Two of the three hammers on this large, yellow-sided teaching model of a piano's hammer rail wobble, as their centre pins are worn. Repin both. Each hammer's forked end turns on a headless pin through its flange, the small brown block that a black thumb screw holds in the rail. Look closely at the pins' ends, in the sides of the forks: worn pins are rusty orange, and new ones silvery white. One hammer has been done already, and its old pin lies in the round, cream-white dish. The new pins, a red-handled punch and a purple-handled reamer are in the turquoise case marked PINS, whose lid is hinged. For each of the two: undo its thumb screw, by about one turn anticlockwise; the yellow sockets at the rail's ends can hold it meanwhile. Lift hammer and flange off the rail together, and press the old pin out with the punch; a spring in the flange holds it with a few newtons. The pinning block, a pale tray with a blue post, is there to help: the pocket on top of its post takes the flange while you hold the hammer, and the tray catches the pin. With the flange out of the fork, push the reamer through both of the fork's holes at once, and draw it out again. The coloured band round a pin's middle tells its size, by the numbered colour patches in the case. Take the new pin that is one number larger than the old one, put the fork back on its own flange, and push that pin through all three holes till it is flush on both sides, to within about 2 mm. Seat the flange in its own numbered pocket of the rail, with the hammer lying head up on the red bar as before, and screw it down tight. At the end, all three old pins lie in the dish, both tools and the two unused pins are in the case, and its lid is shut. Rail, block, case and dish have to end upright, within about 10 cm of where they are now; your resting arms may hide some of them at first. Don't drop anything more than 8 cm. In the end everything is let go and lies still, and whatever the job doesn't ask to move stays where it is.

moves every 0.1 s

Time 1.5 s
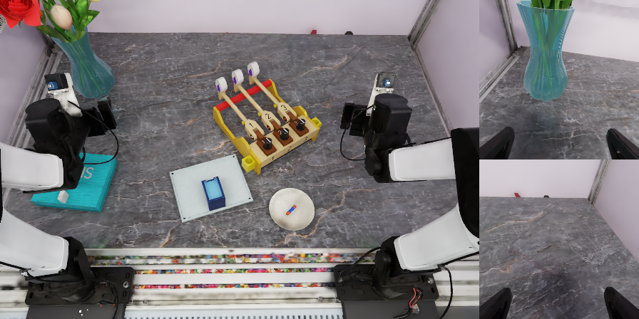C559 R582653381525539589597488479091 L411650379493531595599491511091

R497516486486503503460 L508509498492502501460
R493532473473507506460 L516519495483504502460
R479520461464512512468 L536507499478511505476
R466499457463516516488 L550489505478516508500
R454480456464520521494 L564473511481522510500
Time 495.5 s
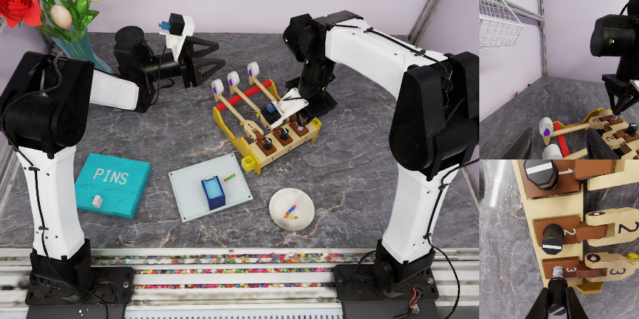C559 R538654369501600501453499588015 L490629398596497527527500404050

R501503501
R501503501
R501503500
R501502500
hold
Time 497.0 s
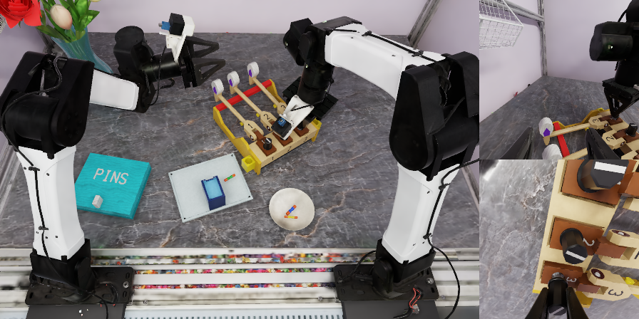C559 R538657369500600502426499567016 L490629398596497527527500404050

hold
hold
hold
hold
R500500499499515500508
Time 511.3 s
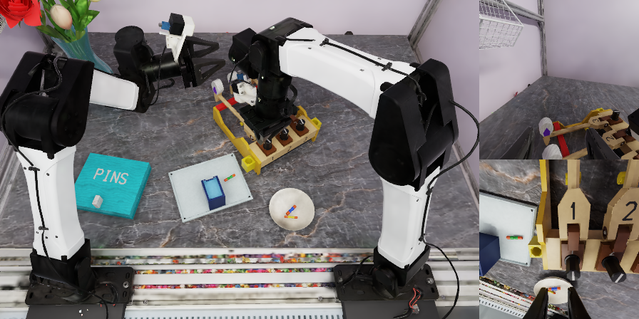C559 R513650352497600492579507561019 L490629398596497527527500404050

R469487486506444513500
R468488486506444513500
R467489486506444514500
R466491485506444514500
R465494486506443514500
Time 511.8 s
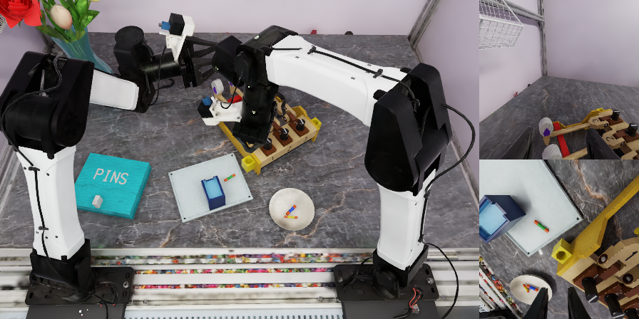C559 R506650348494600493523508597019 L490629398596497527527500404050

R465497487507443514500
R464505487507444514500
R463513488507446514500
R468526487505455512500
R473536488503463510500
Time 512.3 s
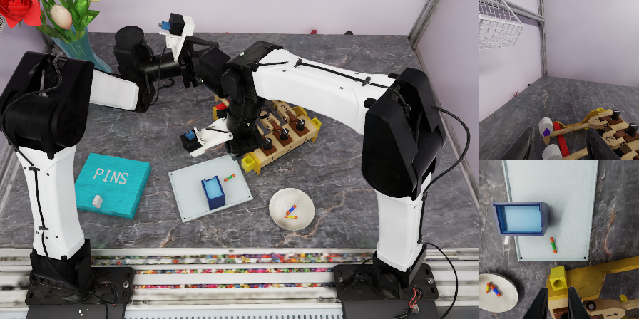C559 R497654344488599496462499592019 L490629398596497527527500404050

R480538489501475507500
R483534491500483506500
R487526490498490505500
R490522489497494504500
R491515489497496504500
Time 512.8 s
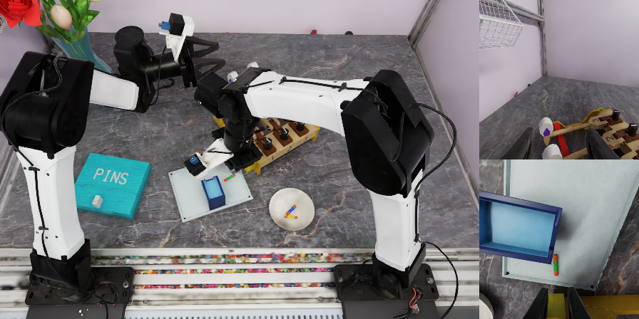C559 R496666343489599494447499585019 L490629398596497527527500404050

R491509489497497504500
R490504490497497505500
R490502491497498505500
R491502490496498504500
R492502489496498504500
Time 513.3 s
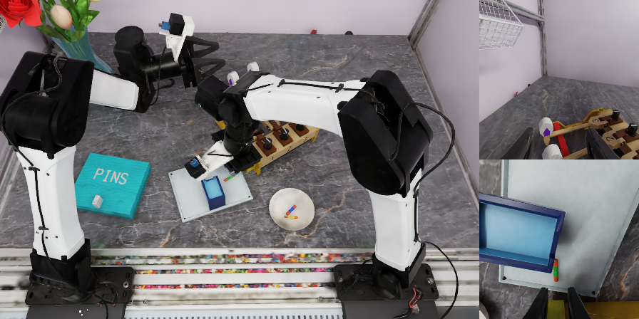C559 R496668343488599494446499584019 L490629398596497527527500404050

R493501490497498503500
R495501493498499502500
R497500497
hold
hold
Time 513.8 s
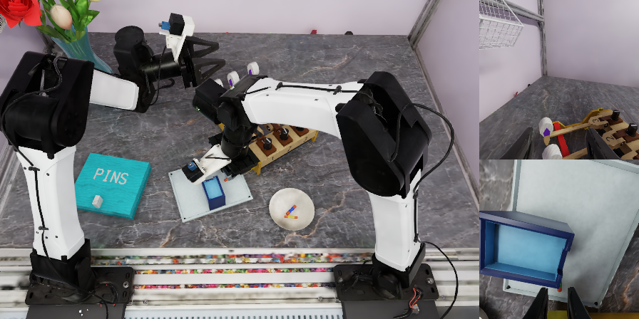C559 R494668340486599491445499583019 L490629398596497527527500404050

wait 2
R500502502
R499505504
R499509504
R499513504
R500513503
R501512502
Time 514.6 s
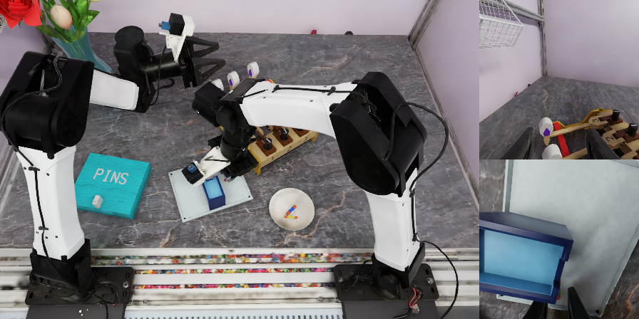C559 R493671341486599491445499583019 L490629398596497527527500404050

R501510502
R501509502
R501508502
R502508501
R502506502
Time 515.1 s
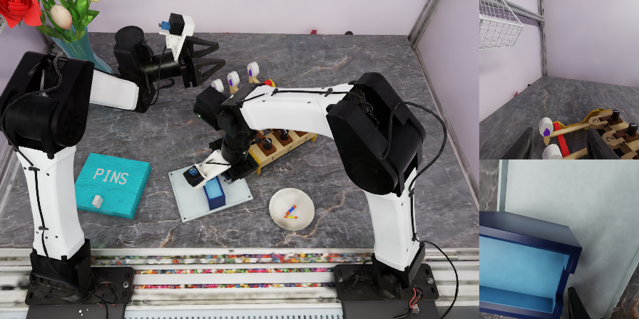C559 R494674340486599492445499583019 L490629398596497527527500404050

R501504502
R501503502
R501503502
R501503502
R502503502
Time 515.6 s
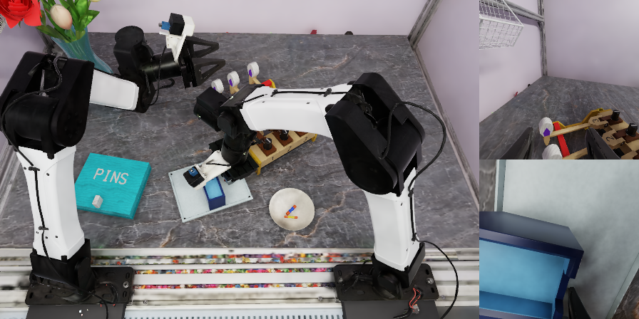C559 R494674340486599492445499583019 L490629398596497527527500404050

R501502501
hold
hold
R501500501500500499492
R501500501500500499492
R500500501500500500489
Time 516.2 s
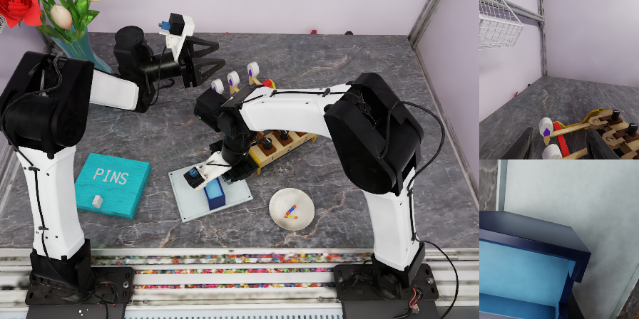C559 R494675340486599491445500583008 L490629398596497527527500404050

R499500502501500500491
R499500502501500500495
R499500502
R499500502
R499500502
R499499502
R499500502
R499500502
R499500502
R500499502
R500500502
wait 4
R503492498499500498496
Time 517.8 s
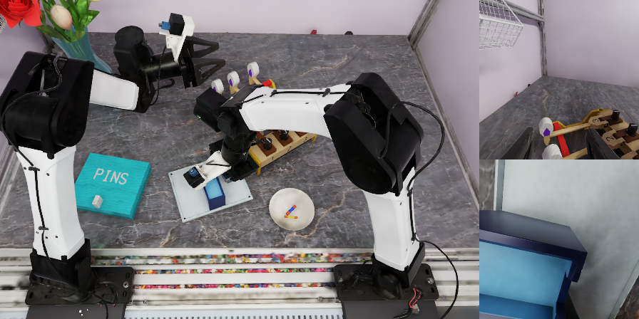C559 R494675340486599492445499583005 L490629398596497527527500404050

R507485495497500497496
R506474495497500497496
R506465494497501498496
R513460490499505500496
R522458486500509501496
